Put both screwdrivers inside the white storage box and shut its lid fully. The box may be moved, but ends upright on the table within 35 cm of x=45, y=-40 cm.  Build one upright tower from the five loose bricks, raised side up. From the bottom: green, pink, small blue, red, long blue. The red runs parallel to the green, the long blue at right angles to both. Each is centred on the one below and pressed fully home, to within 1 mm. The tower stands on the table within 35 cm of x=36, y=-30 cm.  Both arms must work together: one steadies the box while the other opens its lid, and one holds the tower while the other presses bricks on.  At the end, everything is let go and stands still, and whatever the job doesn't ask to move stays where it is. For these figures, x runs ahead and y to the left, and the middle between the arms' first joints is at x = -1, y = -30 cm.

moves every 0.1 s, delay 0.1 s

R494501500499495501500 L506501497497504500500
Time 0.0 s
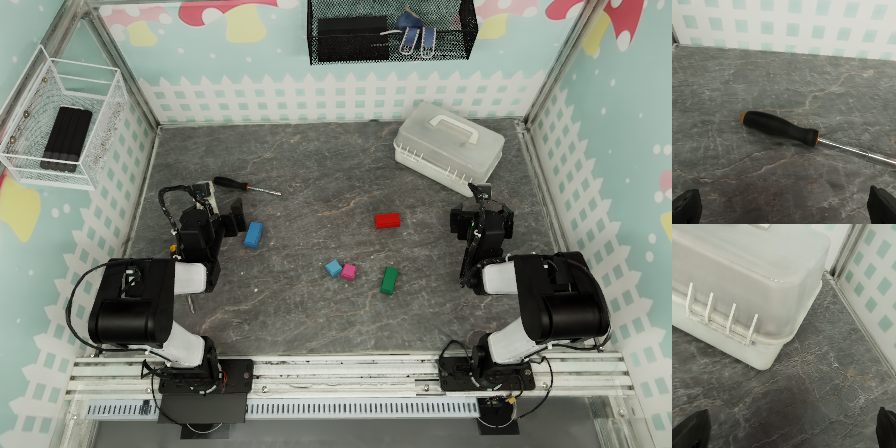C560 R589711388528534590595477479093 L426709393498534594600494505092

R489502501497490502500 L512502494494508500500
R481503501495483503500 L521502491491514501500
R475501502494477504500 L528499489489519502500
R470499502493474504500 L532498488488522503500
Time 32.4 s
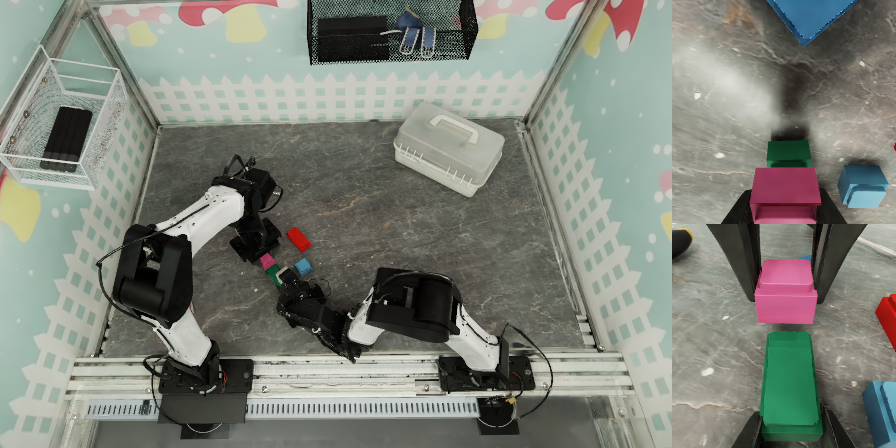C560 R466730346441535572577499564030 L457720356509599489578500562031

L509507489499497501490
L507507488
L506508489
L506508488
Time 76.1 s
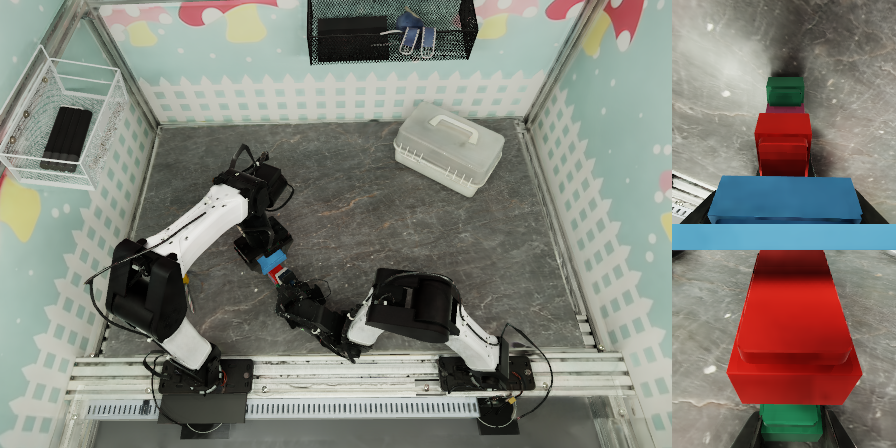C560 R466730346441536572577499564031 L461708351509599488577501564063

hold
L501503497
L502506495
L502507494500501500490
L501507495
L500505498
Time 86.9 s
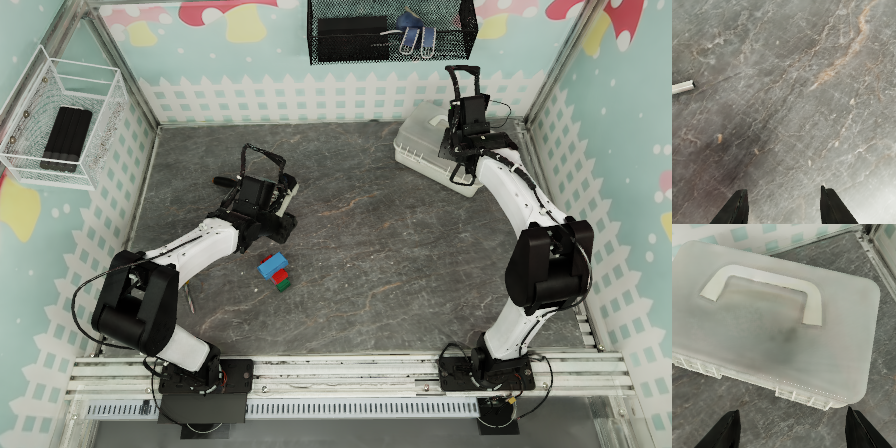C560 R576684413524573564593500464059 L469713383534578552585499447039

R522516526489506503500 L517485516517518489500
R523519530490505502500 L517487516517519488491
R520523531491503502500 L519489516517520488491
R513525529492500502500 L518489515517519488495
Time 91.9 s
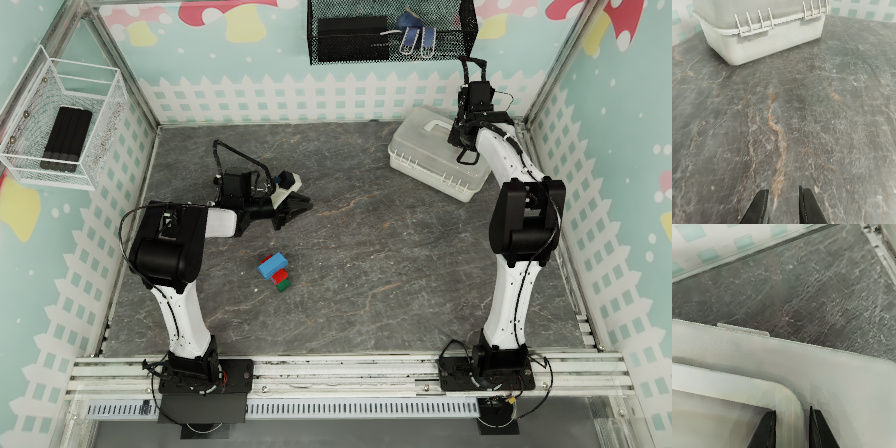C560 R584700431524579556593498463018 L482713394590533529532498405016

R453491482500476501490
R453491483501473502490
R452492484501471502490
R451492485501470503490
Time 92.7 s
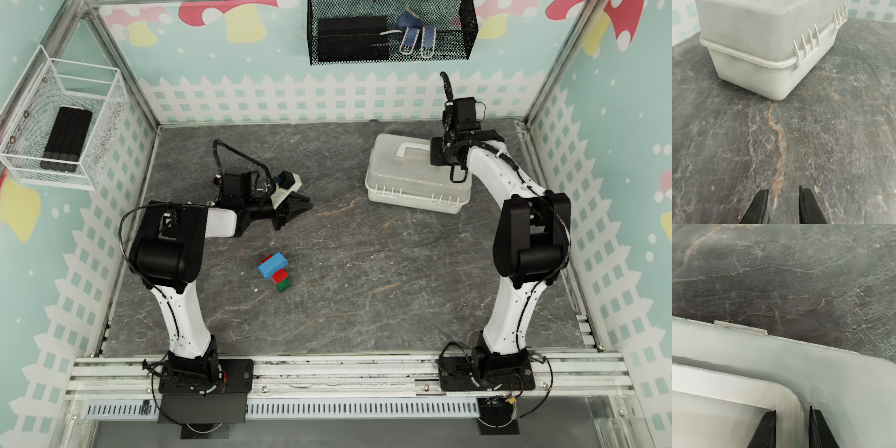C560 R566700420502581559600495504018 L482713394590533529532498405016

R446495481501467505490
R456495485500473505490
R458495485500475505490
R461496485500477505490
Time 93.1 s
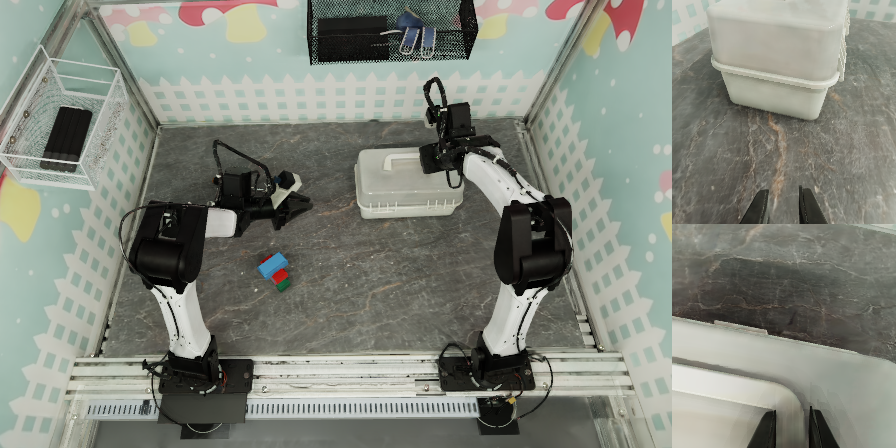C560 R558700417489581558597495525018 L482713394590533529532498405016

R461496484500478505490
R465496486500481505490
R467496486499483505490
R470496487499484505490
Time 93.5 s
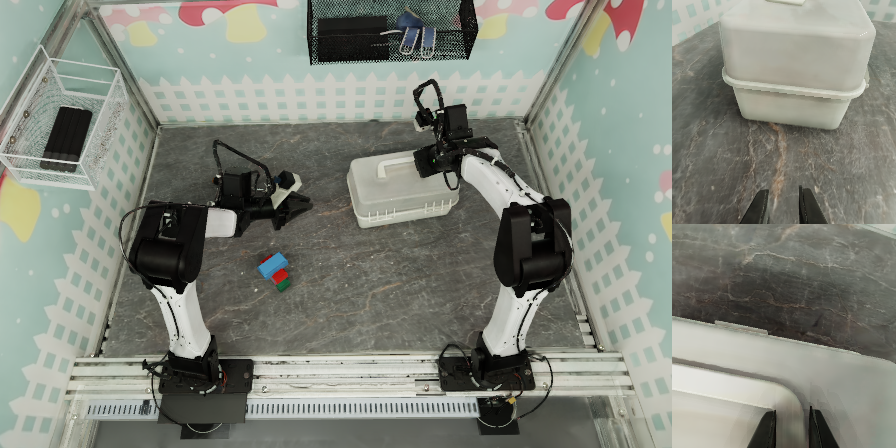C560 R553700415482580557593496536018 L482713394590533529532498405016

R470496486499485505490
R470497486499485504490
R473497487499487504490
R474497487499487504490
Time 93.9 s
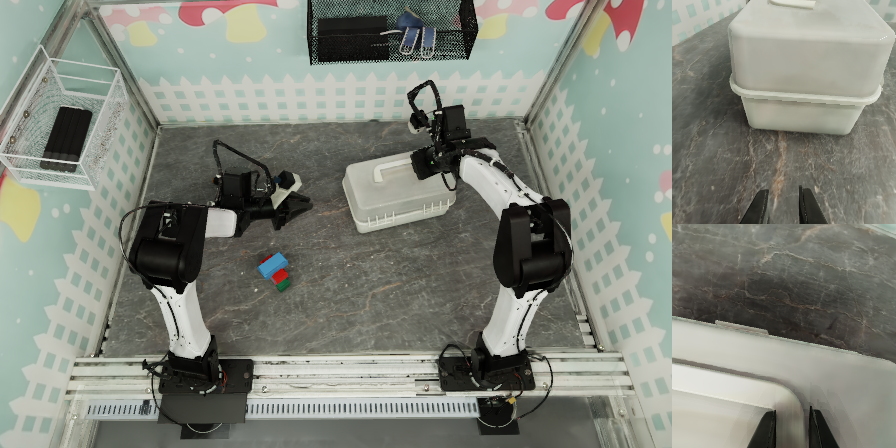C560 R550700414478580555590496543018 L482713394590533529532498405016

R474497487499487504490
R475497487499487504490
R477497488499489504490
R479497489499490504490
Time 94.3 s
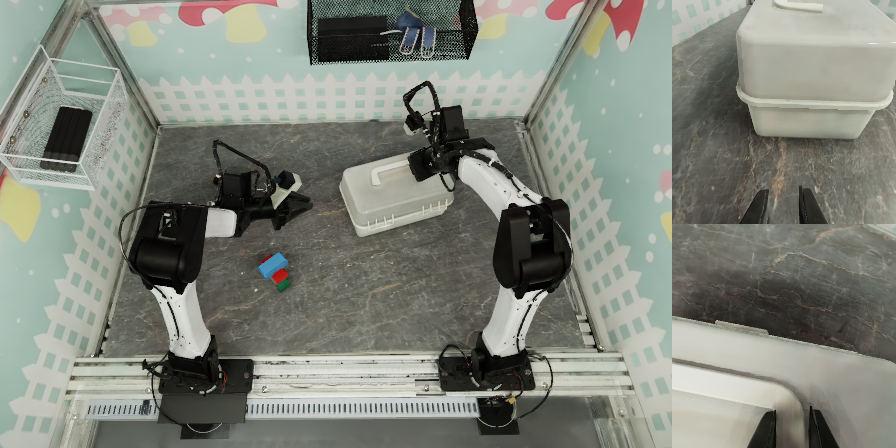C560 R548700413475580554588496547018 L482713394590533529532498405016

R480497490499491504490
R481497490499492504490
R482497491499492504490
R484497492499494504490
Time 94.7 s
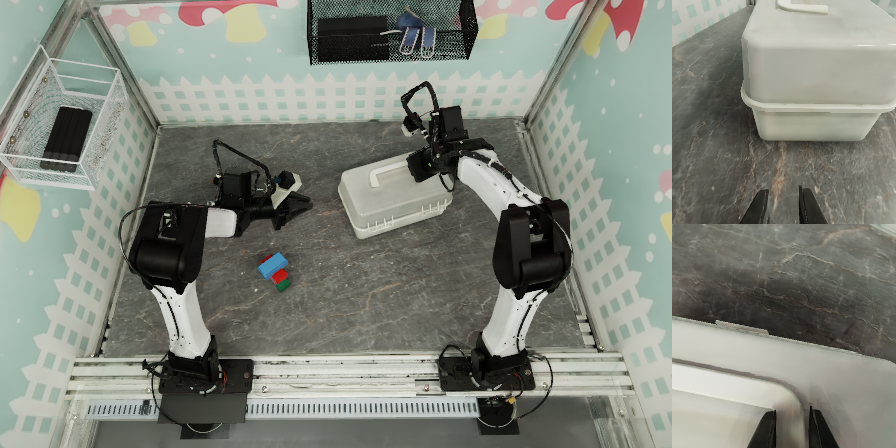C560 R547700412473580553586496550018 L482713394590533529532498405016

R488497494499495504490
R493497496499498503490
R496497498499500503490
R498497500
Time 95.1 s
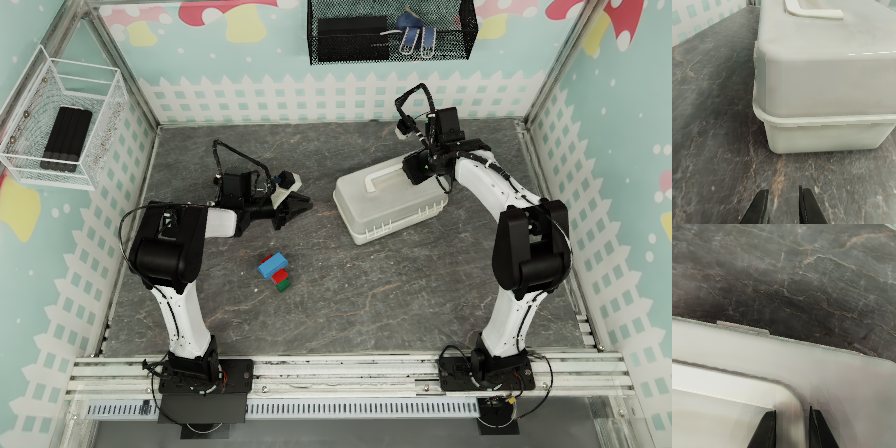C560 R544700411469580551584498555018 L482713394590533529532498405016

R499497501
R500497501
R501497502
R501497502
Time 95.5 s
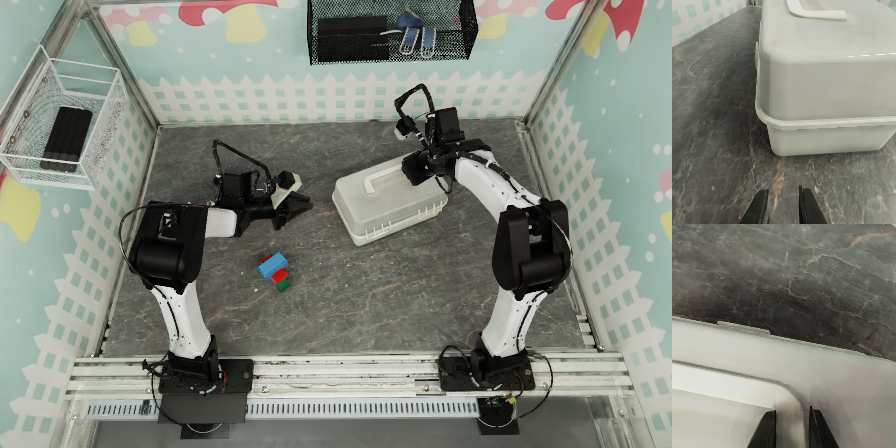C560 R543700410468581550583499555018 L482713394590533529532498405016

R501497502
R501497503
R502497503
R502497503
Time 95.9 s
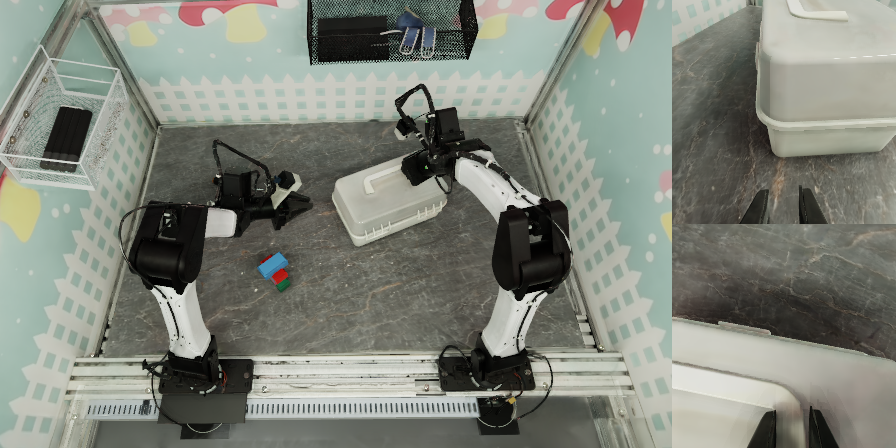C560 R543700410467581549584500555018 L482713394590533529532498405016

R502497503501501500535
R502497503502501500535
R503497504502500498528
R509498508504502495500
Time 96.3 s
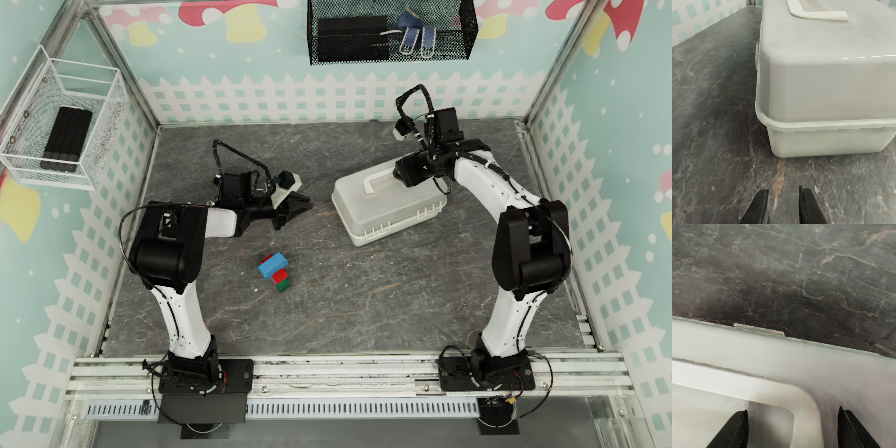C560 R541700409463580547583506555051 L482713394590533529532498405016

R510499508504502495500
R509499508504501495500
R508498507504501495500
R506490506504501496500
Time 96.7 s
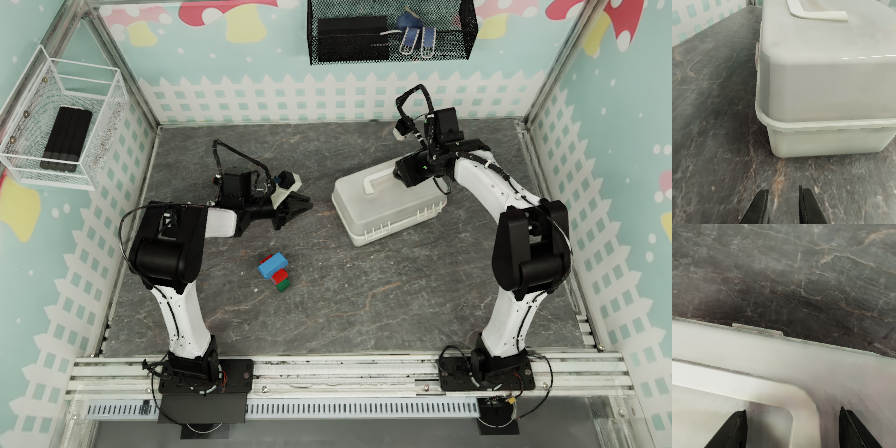C560 R542700409466580548584503554051 L482713394590533529532498405016

R504481505503500498500
R501473504
R499467504
R499475503
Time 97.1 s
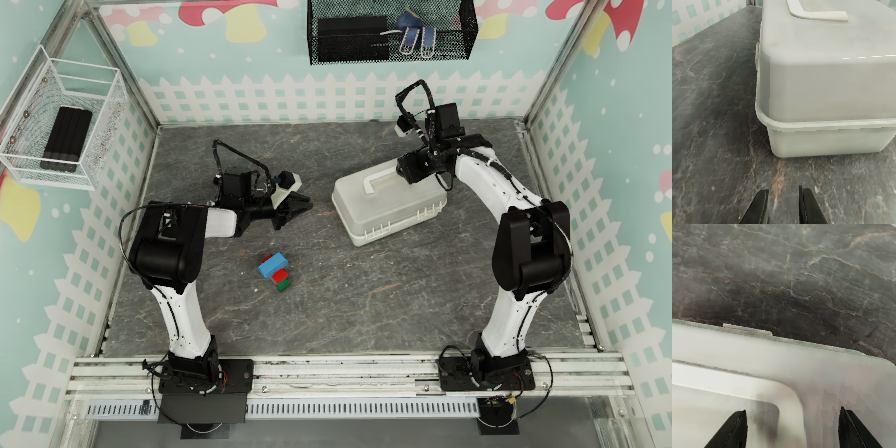C560 R543695410468581550584500554051 L482713394590533529532498405016

R500485500
R500492499
R499493500
R492492498499502499500
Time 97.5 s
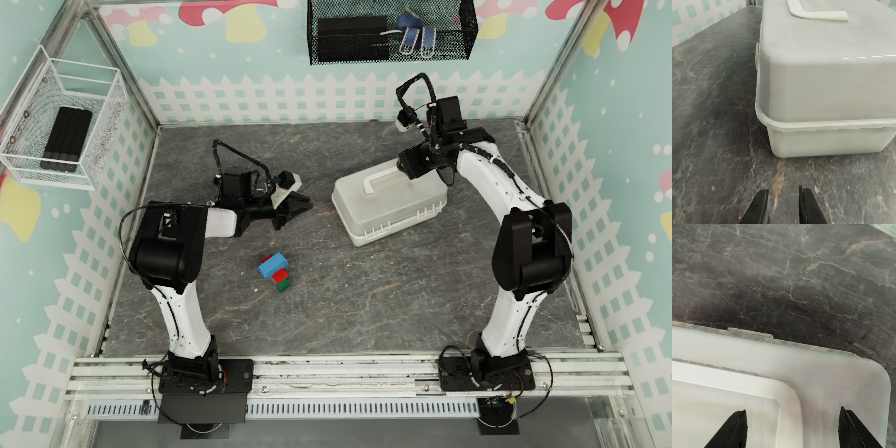C560 R543694410468581549584501554051 L482713394590533529532498405016

R485492495497505497500
R474493489492509495500 L510502498501501498500
R465499483487512494500 L520505496501502497500
R464507480482516493500 L529508494501503496500
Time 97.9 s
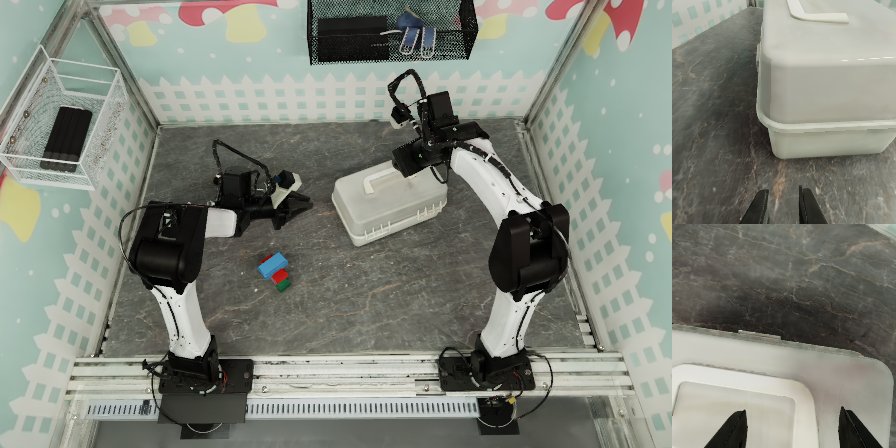C560 R535688408474584548586498550051 L483711394590531530532500405016

R469514477479519492500 L535515491499503496500
R473516475478520491500 L532521494497502497500
R477516473478520491500 L525523498496500498500
R487514477482516493500 L515519500496499499500
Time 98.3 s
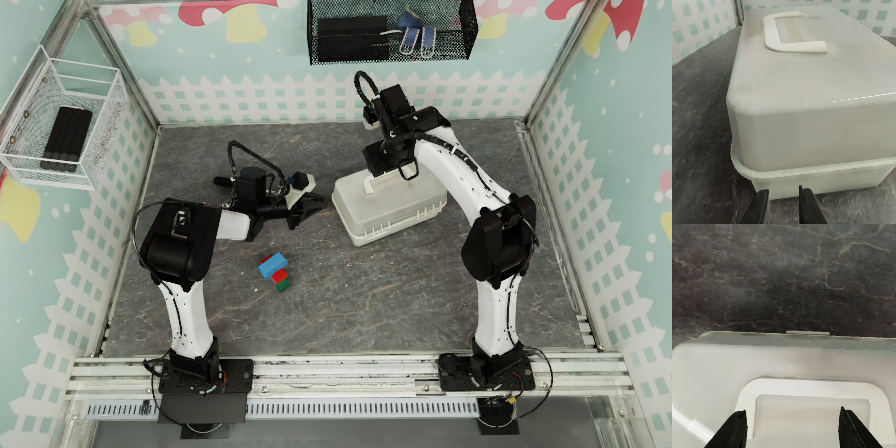C560 R522688403485592537592500539051 L494712392593527526527501404016

R493520479485514494500 L511515503497498500500
R497524481486512495500 L511512505
R498521488490510496500 L509512505
R497522493493507497500 L510514503
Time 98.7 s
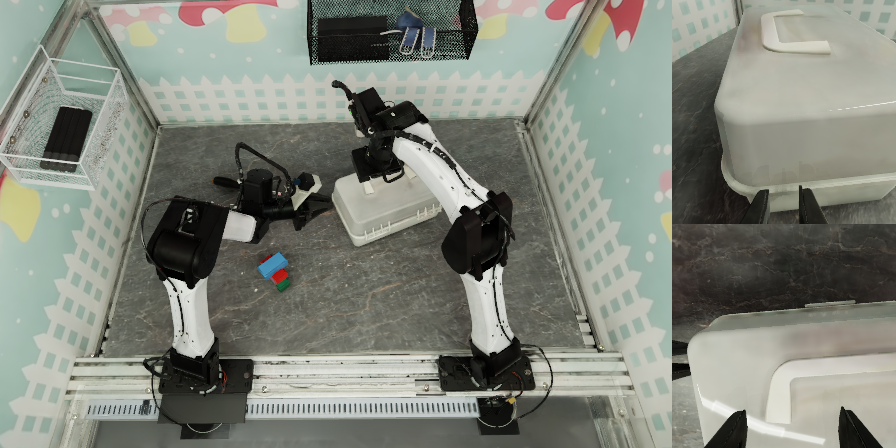C560 R520692399492596527596500528051 L496712394593526527528501404016

R498521495496504498500 L509515502
R498521497498502499500 L508515502497500501500
R499520498 L508515501
R497512501 L506515500
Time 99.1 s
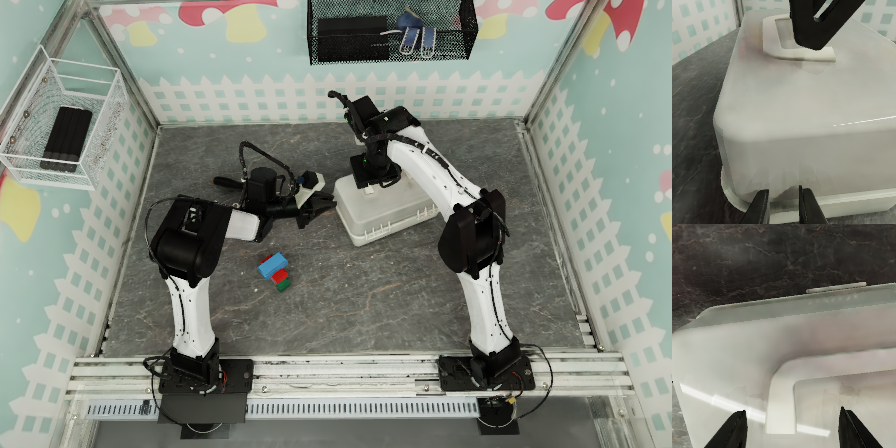C560 R520699397495597522596499527051 L498712395593526528528501404016

R496506503 L504516499497500501500
R496506502 L504516499497500501500
R497508500 L504516499497500501500
R497506500 L503513498497500500500
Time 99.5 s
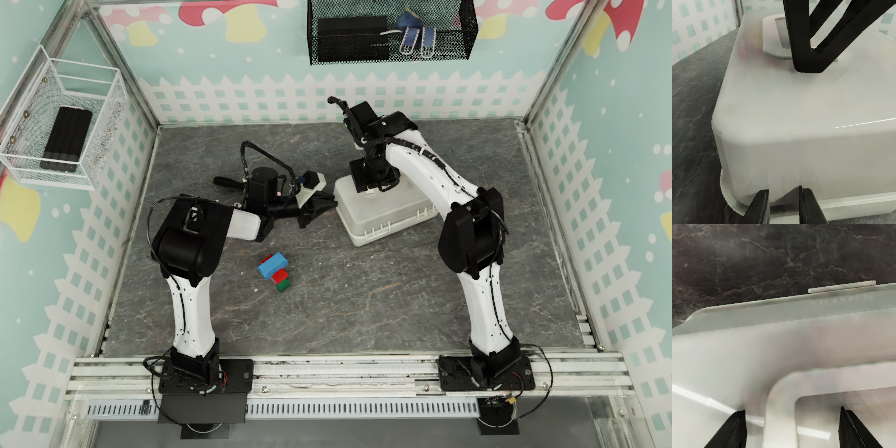C560 R520700397495597523596499527051 L498714395592527527528500404016

R497506500 L503508498
R497506499 L503505498
R497506498 L502504498
R497506498 L502504497
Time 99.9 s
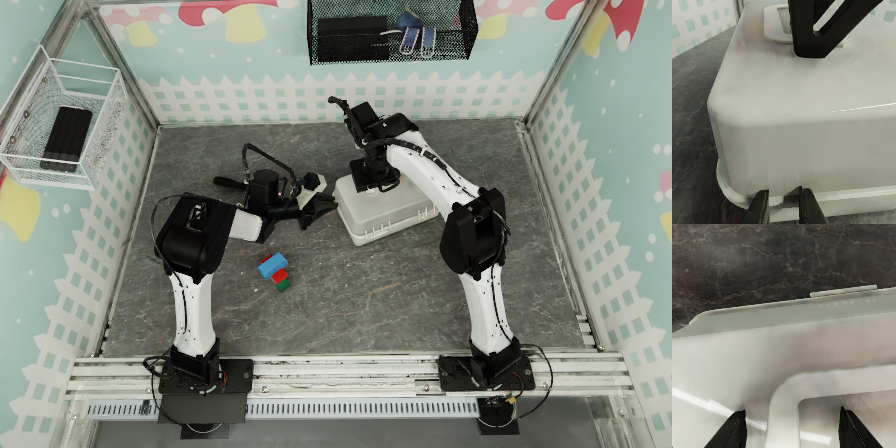C560 R520700398495597525596499526051 L498715395592526528529499404016

R498506497 L501503497
R498506497 L501502498
R498506497 L501502498
R498505498 L501502498
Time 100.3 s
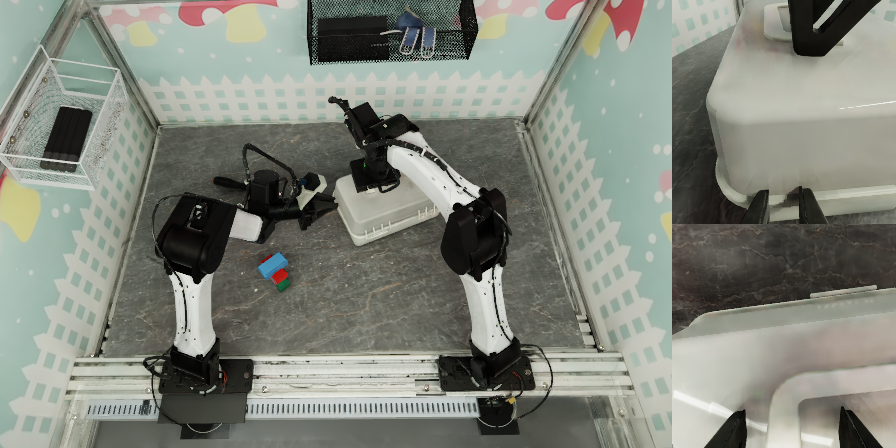C560 R520700398494597525597499525051 L498715395592526528529499404016

R498505498 L501502498
R498505498 L501502498
R498505498 L501502498
R499505498 L501502498
R499505498 L501502498
R499505498 L501502498
R499505498 L501502498
R499505498 L501502498
R499505498 L501502498
R499505498 L501502498
R499505498 L501502498
R499505498 L501502498
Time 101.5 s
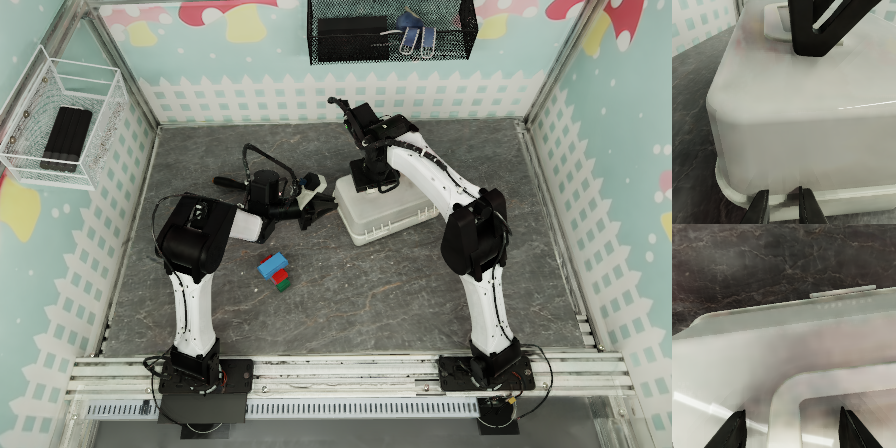C560 R520700398494596526597499525051 L498715395592526528529499404016

R498505498498500499460 L501502498
R498506497498500499460 L501502498
R501501499498500499466
R497498499497500501482 L497497502
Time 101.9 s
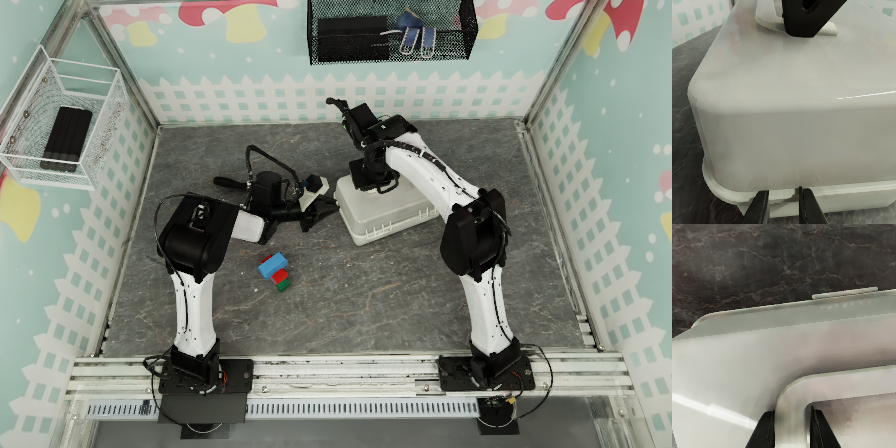C560 R520700398496596527597497525019 L500717394593528526528497404016

R494488505503500504482 L496494504
R491478512510500506482 L496494504
R491472512516500509490 L496494504
R491466512522501511490 L496494504
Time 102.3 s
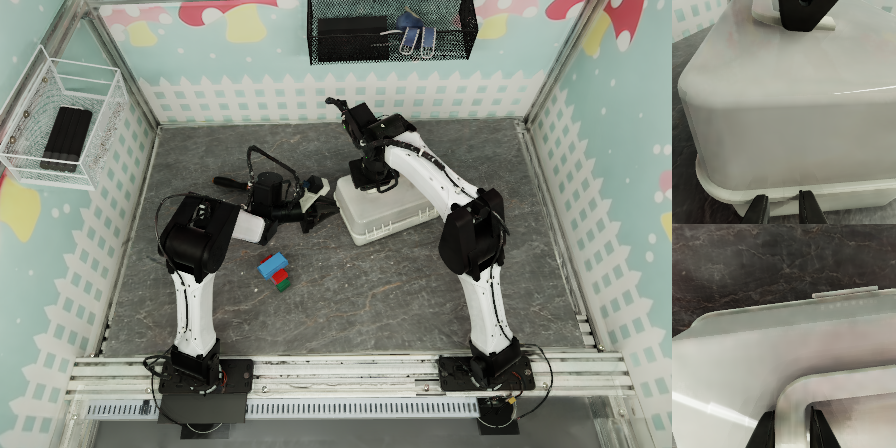C560 R520700398496596527597497525019 L500717393593528526528497404016

R492462510525501513490 L496494503
R494458507525501513490 L497494502
R495456503525500513490 L498494502
R497453500525500513490 L498494502
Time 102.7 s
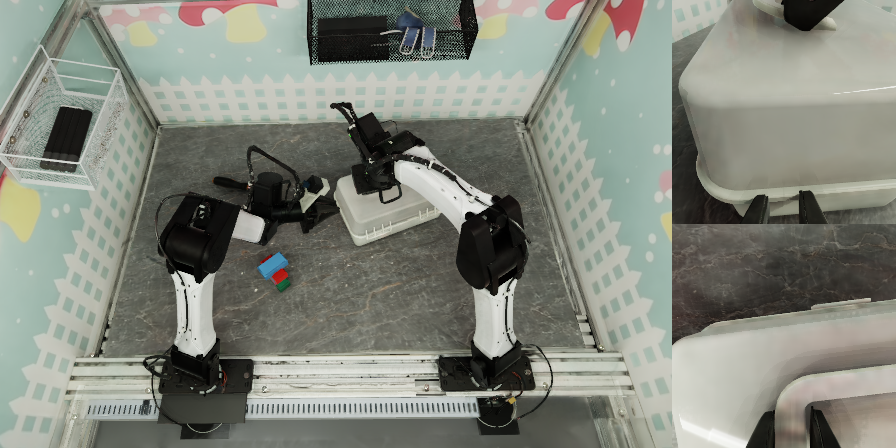C560 R520699397490590542597499524019 L500717393593528525527497404016

R499454497525500513490 L498494502
R500455495525499513490 L499494502
R498456500521500511490 L499494502
R498460503516500509490 L500495502
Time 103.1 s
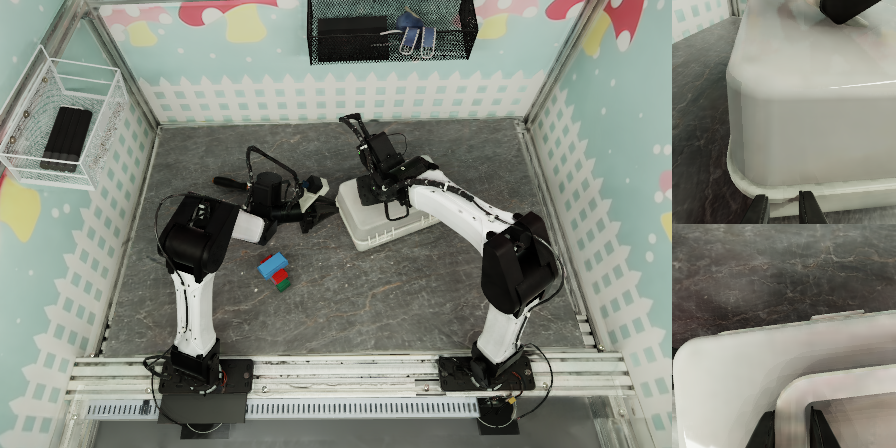C560 R521698392485583553597501525019 L499717393593528525527497404016

R497463506512500508490 L500495502
R498464504511500508490 L500496501
R499465501510500507490 L500496501
R500466499509499507490 L500498501
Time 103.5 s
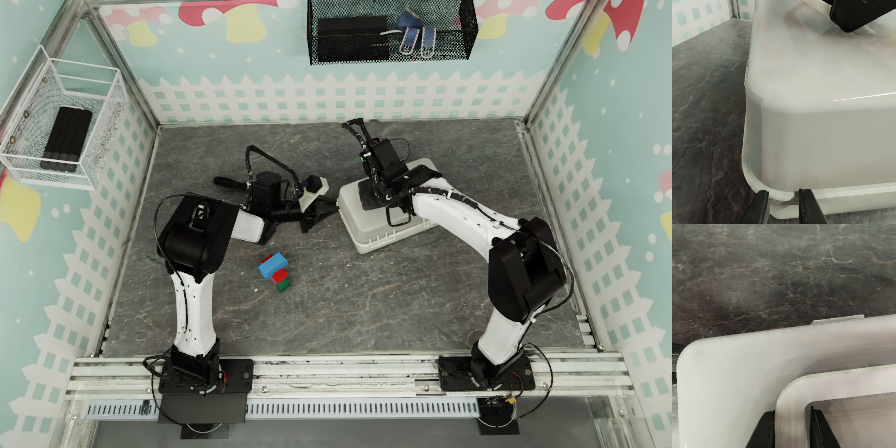C560 R522699391484582555597502525019 L499716394593527526527498404016

R500468498508499506490
R501470497507499506490
R500471498507499506490
R500471499507500506490
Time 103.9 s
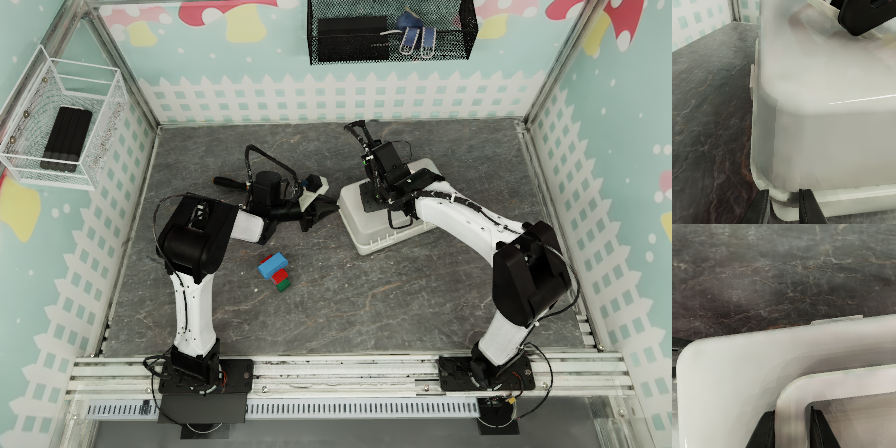C560 R522698390484581556597502526019 L499716394593527526527498404016

R499471500507500505490
R499471501506500505490
R499471501506500505490
R499471501506500505490
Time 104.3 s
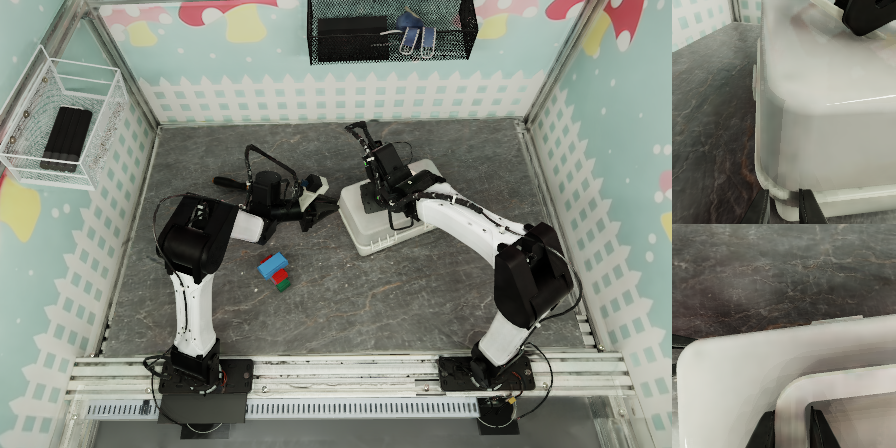C560 R522698390484581556597502526019 L499716394593527526528499404016

R499472502506500505490
R498475504506500505490
R497480507506500505490
R495484509506500505490
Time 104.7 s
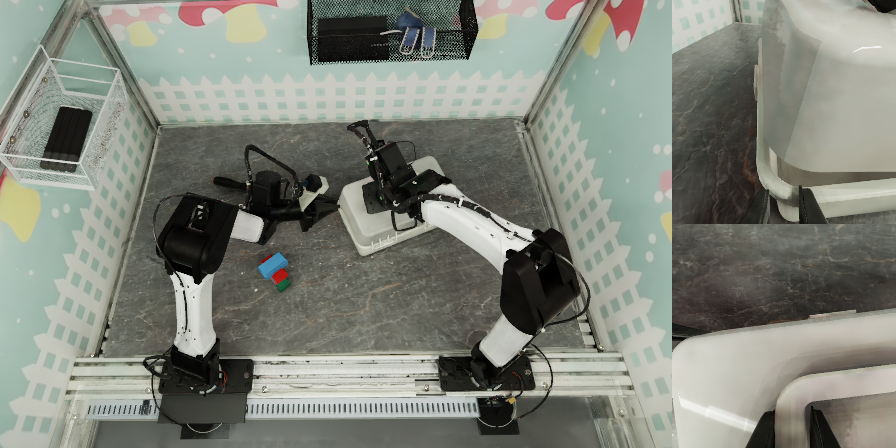C560 R523695388483580557597502526019 L499715394593527527528499404016

R495487510505500504490
R495488510505500504490
R495489509505500504490 L501502499
R495490507504500504490 L501501499
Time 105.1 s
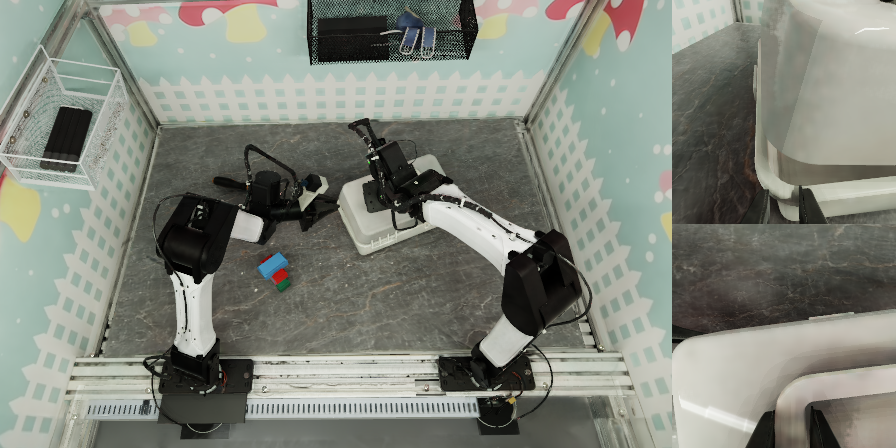C560 R523694389482579558597503526019 L499715394593527527528499404016

R495491505503500503490 L501501499
R497494503 L501502499
R498496501
R498499499
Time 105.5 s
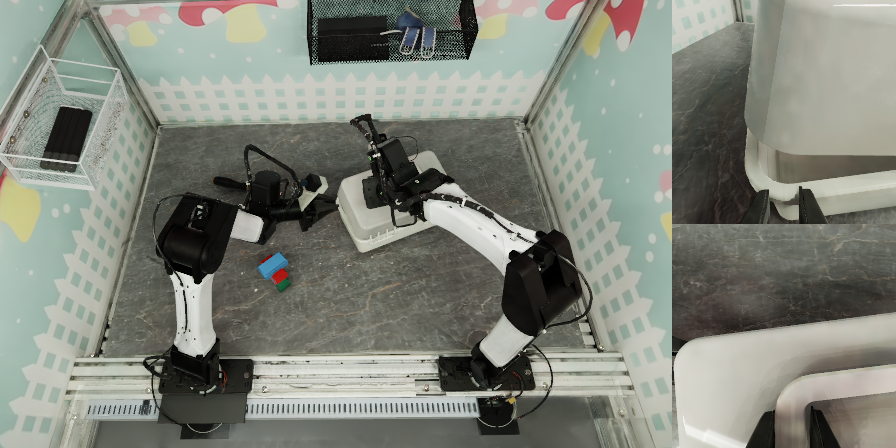C560 R522691390481577561597504525019 L499716394592527527528499404016

R499500499
hold
hold
R499501498
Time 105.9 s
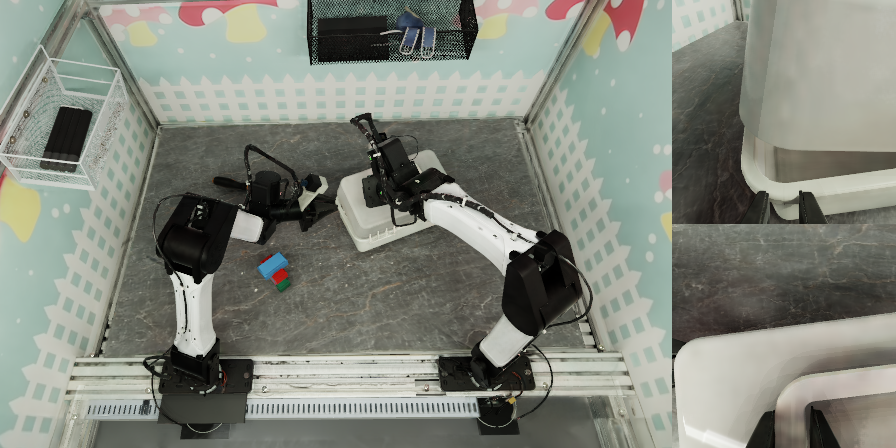C560 R522691391480577561597505525019 L499716394592527527528498404016

R499501498
R500501498
R500501498
R500501498
R500501498
R499495500 L499498492500499500500
R498489502 L499497484
R498490502 L498488482
R500497501 L500476485
R504509498497500496490 L507467496504498499500
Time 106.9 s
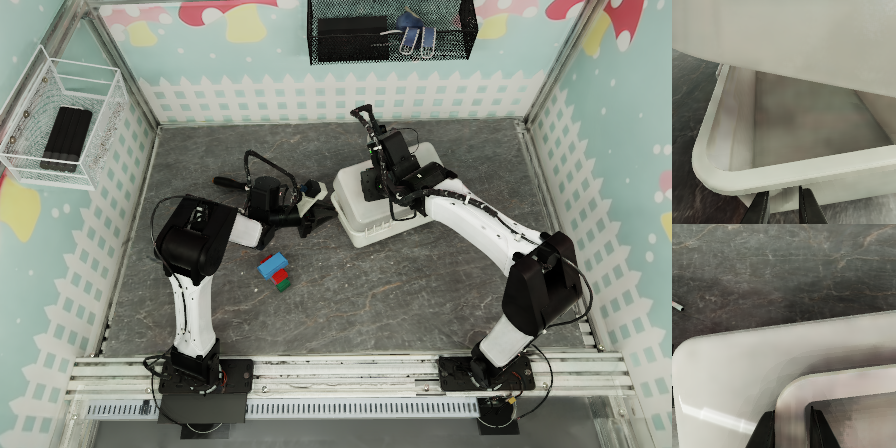C560 R520685392477574563596507526019 L498716390592529526528496404016

R505513497497500496490 L513470502503498500500
R505512498497500496490 L517484504
R503510499498500497490 L519492506503499499500
R501509499498499498490 L516498506504500498500
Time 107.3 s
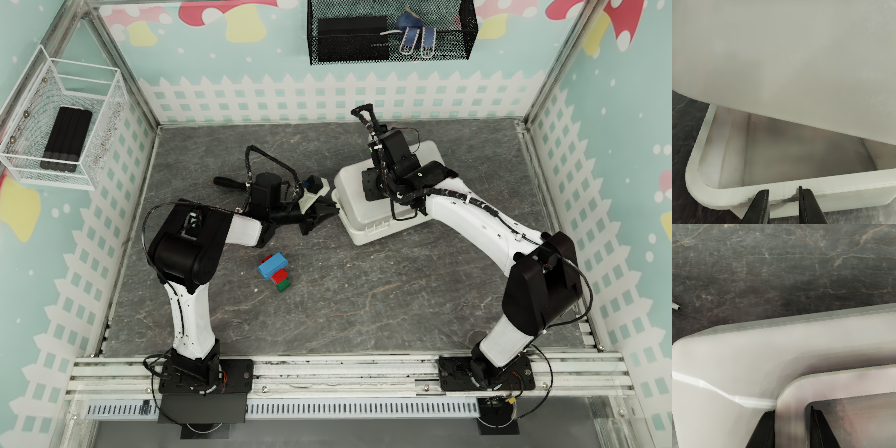C560 R522686392480576562597506525019 L500713390591530528531495405016

R498508498 L512505505505500498500
R500511491497498499490 L509512504504500498500
R502513485496497500490 L507516502504500499500
R504514479495496500490 L506514500
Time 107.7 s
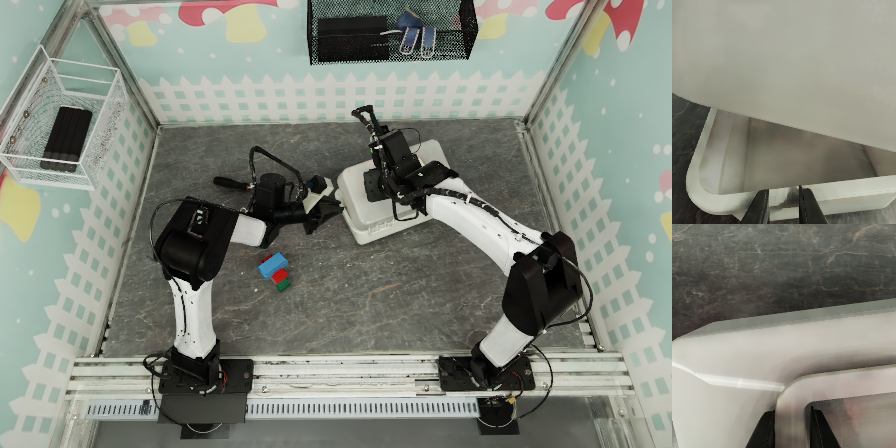C560 R524689391483578561597503524019 L502714391592527528530498405016

R505508476496496501490 L505511500
R500491485506496505490 L504507500
R497483491513497507490 L504507500
R498479490518497509490 L503507501
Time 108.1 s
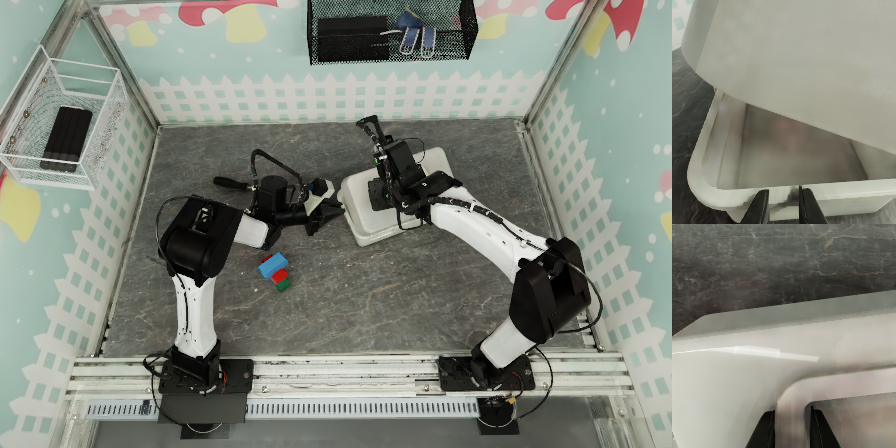C560 R526690387481575563597504525019 L503715391592527527529498404016

R499477489522498510490 L502507501
R500478486524498511490 L502507500
R500479484524498511490 L502506500
R500481484524498511490 L501506499
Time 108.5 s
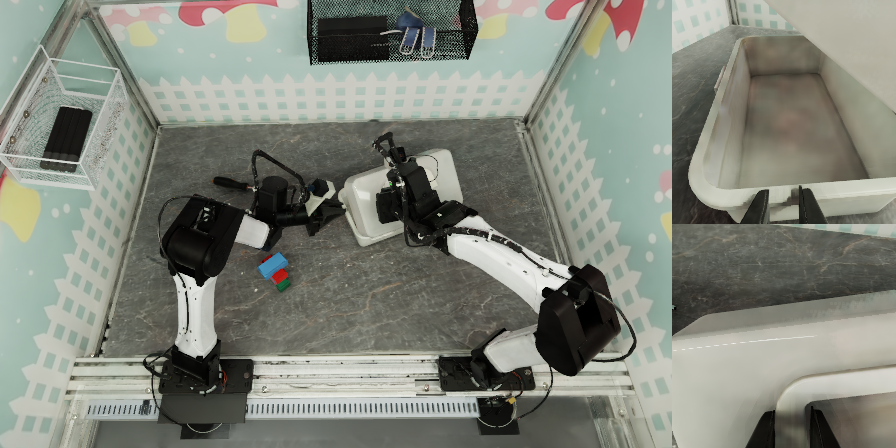C560 R529688382476560576597506525019 L503716391593526528529500404016

R500483484523497511490 L500506499
R500484484523497511490 L499505499
R500485484522497510490 L499505498
R500486484522497510490 L499504498
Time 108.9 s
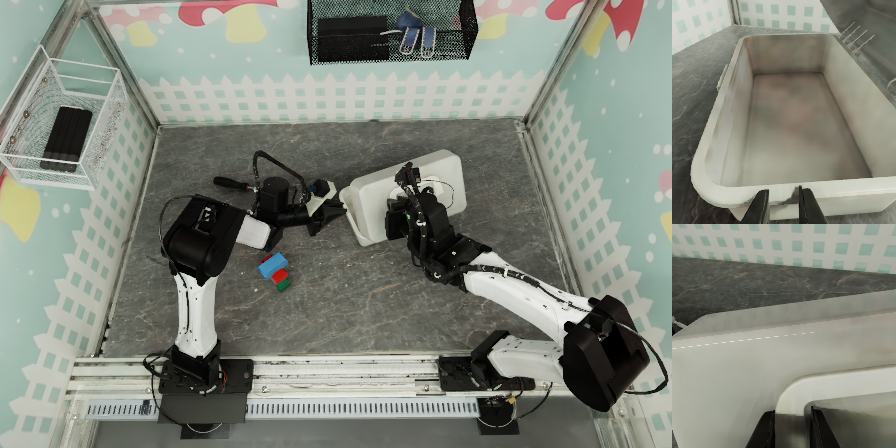C560 R531686376472541587596509527019 L504716392592526529530500404016

R501486483521497510490 L499504498
R502486482521498510490 L499504498
R503486481520498510490 L499502498
R504486482520498510490 L500495499
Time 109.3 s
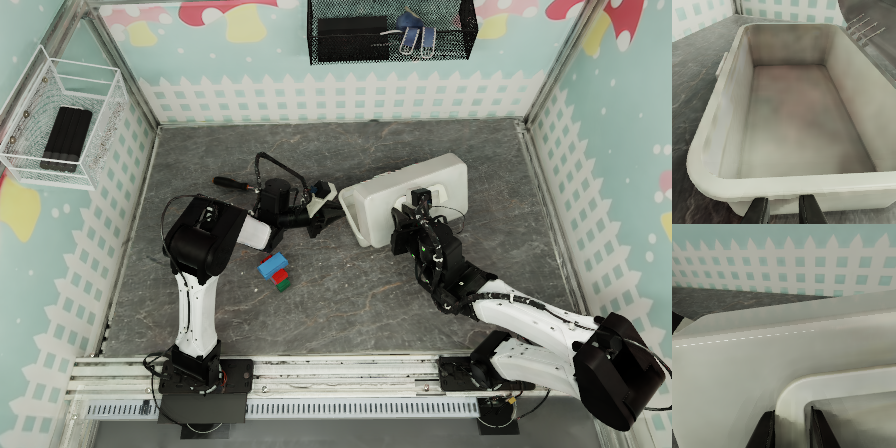C560 R533686370469523592595511530019 L503719391591529529531497405016

R505486482519499510490 L500492500
R504486483518499509490 L500492501502501498500
R504487483516499509490 L500491501503501498500
R502494486511497506490 L500491501503501498500
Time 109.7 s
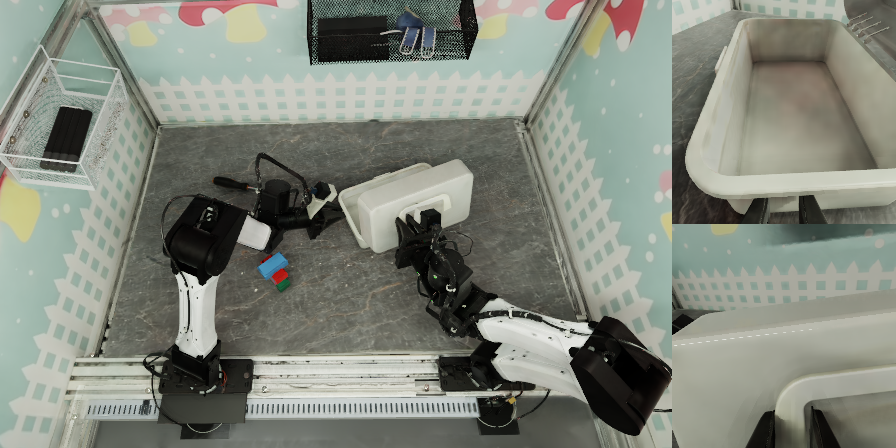C560 R535687365468509594594512531019 L503720391591530528531496405016

R500499489507497504490 L500492502503501498500
R498504491504496502490 L500492503503500499500
R496507492502496501490 L500492503503500499500
R496506493501496501490 L500489503503500499500
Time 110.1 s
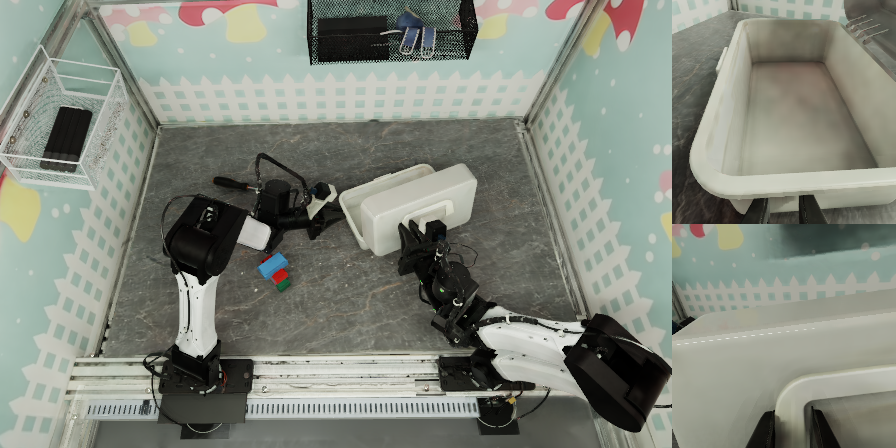C560 R536688363467503594594512533019 L503719390592529528530496405016

R495506494500496500490 L500486503503500499500
R495506495499496500490 L501485503503500499500
R495506495499496500490 L501482502503500499500
R495506495499496500490 L501479502503500499500
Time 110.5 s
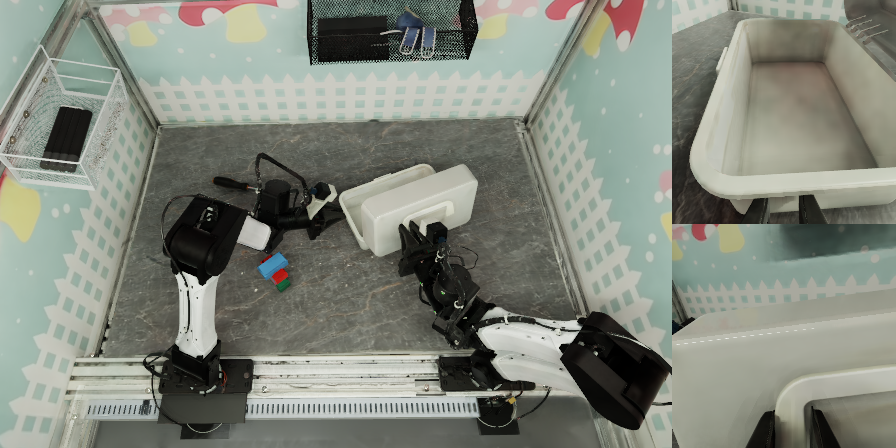C560 R536688362467502594594512533019 L503719390592529528530496405016

R495506495499496500490 L501477503503500499500
R495505496499496500490 L501479503503500499500
R495505497499497500490 L501482504503500499500
R495505497499497499490 L501483504503500499500
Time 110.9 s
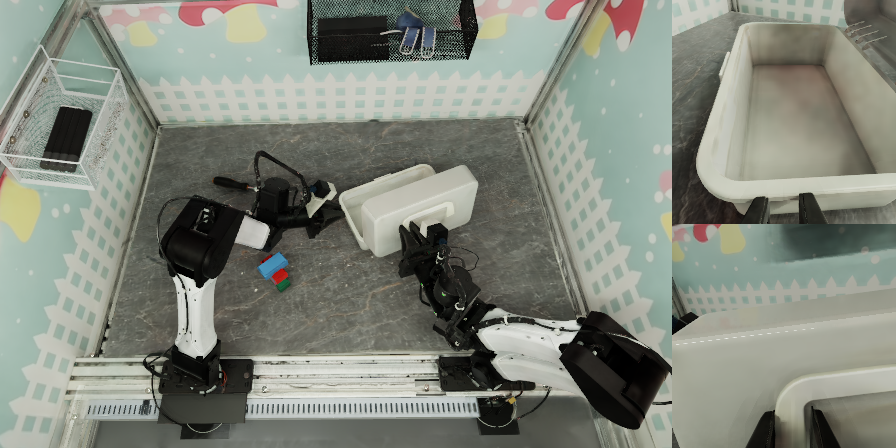C560 R536688362467501594594512533019 L503718390591530528530495405016

R495505498498497499490 L501484504504500499500
R496505498498497499490 L502484504504500498500
R496505498498497499490 L502484504504500498500
R496505498498497499490 L502484504504500498500
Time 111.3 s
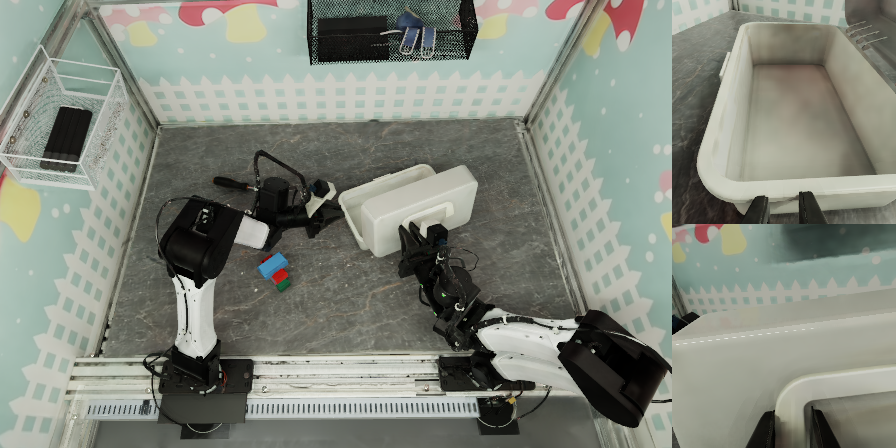C560 R536688362466501594593513533019 L503717390591530528531495405016

R496505498498497499490 L502485504504500498500
R496505498498498499490 L502488503504500499500
R497504498 L502492503503501499500
R497504499 L502496503
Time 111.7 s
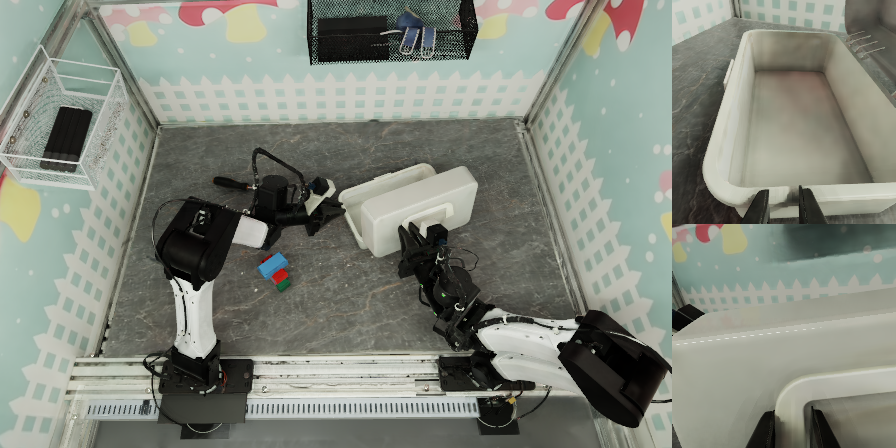C560 R535688361465502594593513535019 L503713391592527529531498405016

R499503500 L501504500
R509504505499505498490 L498515494495500502500
R517504509500511498490 L497518493494500503500
R519503510500512498490 L497518493494500503500
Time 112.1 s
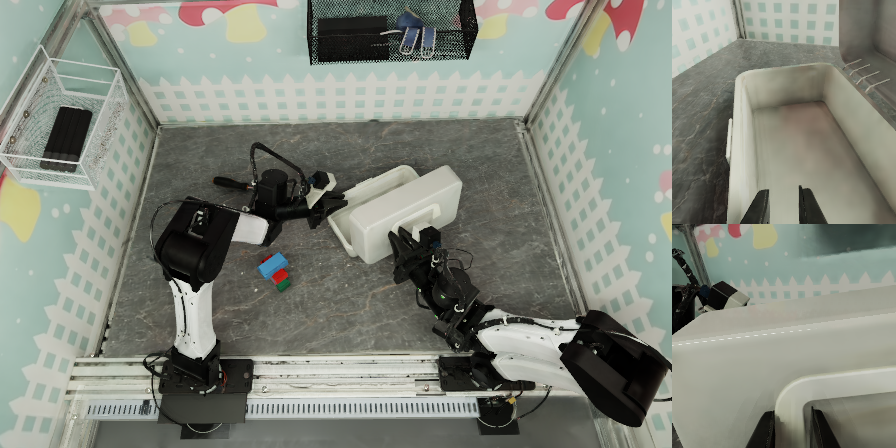C560 R530688359454502589588514545019 L504709393592524530530502405016

R518503510500511498490 L497518494494500503500
R517503509500511498490 L498516495495500502500
R517503509500511498490 L498512497496500502500
R516503508499510498490 L499509498
